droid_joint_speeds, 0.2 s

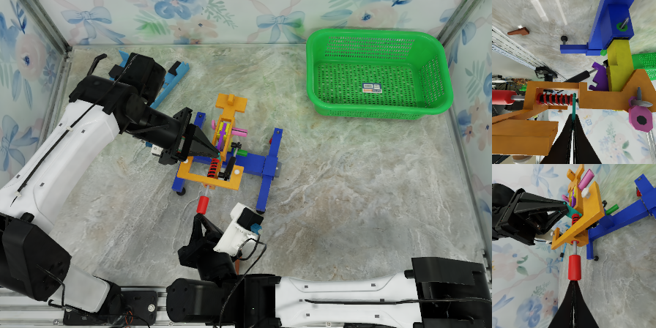R joints 89 96 62 -7 60 95, 155 96 201, 87 36 -34, -7 -60 -80, 0. L joints -18 96 86 -68 52 -100, 281 73 236, -13 -79 -60, 98 -21 6, 3. Camera -2 0 844, 39 1 -92, 0 -100 -1

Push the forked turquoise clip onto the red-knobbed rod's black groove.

[-0.01, -0.01, -0.02, 0.02, -0.01, -0.01, 1.00, 0.00, 0.00, -0.01, 0.01, 0.00, 0.00, 1.00]
